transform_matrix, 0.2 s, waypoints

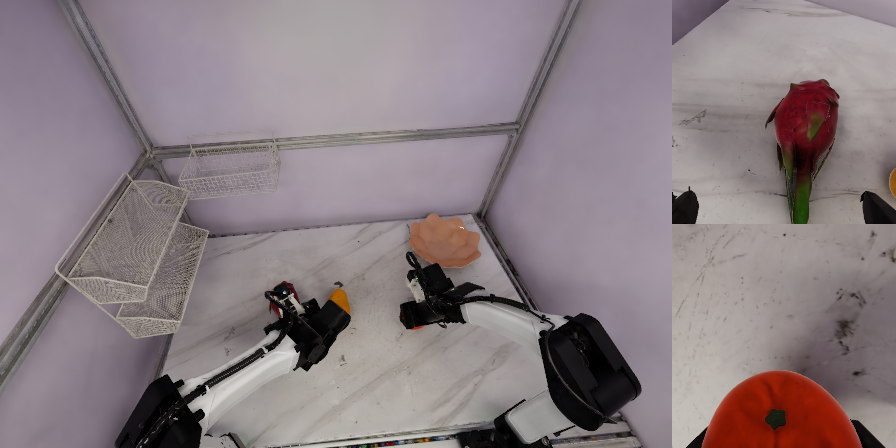R 313 -166 60, 34 21 -92, 19 -97 -16, 69. L 294 182 160, 70 41 -58, 49 -87 -2, 91. Camera -79 64 869, 70 -3 -72, -8 -100 -3
right matrix: 0.922 0.195 0.336 0.313 0.126 -0.969 0.214 -0.166 0.367 -0.155 -0.917 0.060; gripper: 0.069
left matrix: 0.513 0.491 0.704 0.294 0.269 -0.871 0.411 0.182 0.815 -0.021 -0.579 0.160; gripper: 0.091

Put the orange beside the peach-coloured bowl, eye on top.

right matrix: 0.769 0.260 0.584 0.355 0.091 -0.949 0.302 -0.176 0.632 -0.179 -0.754 0.080; gripper: 0.051
left matrix: 0.514 0.490 0.704 0.300 0.269 -0.871 0.411 0.166 0.815 -0.022 -0.579 0.155; gripper: 0.093
